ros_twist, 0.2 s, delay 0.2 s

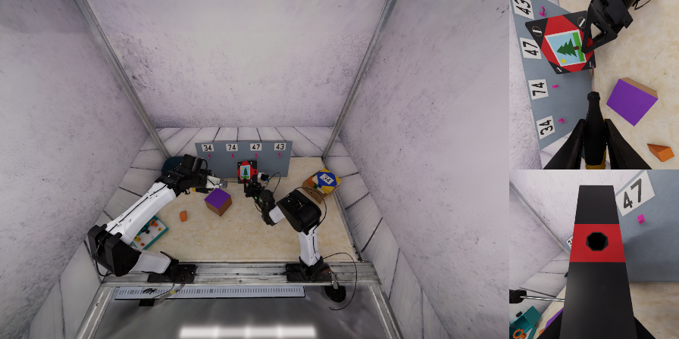R 411 -27 171, 85 52 6, 46 -67 -58, 30. L 344 125 254, 55 -38 -75, -77 12 -63, 25. Camera -142 -67 893, 66 0 -75, 0 -100 0

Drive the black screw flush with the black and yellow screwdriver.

right_twist: {linear: {x: 0.000, y: -0.001, z: 0.003}, angular: {x: 0.00, y: 0.00, z: 0.00}}
right_gripper: {position: 0.000}
left_twist: {linear: {x: 0.000, y: 0.000, z: 0.000}, angular: {x: 0.00, y: 0.00, z: 0.00}}
left_gripper: {position: 0.000}
